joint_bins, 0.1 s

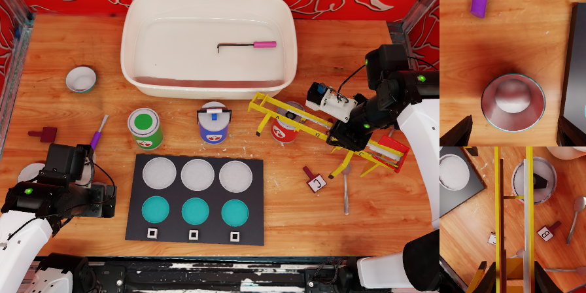R joints 4 90 84 -75 -12 -54, 303 -250 173, 13 22 -97, 85 -53 0, 36. L joints -6 55 33 -55 -2 -5, 174 287 59, 24 0 -97, -2 -100 0, 88. Camera -12 18 860, 38 -3 -93, 1 -100 3

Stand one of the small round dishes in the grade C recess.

128 128 128 128 128 128 0 129 128 128 128 128 129 255
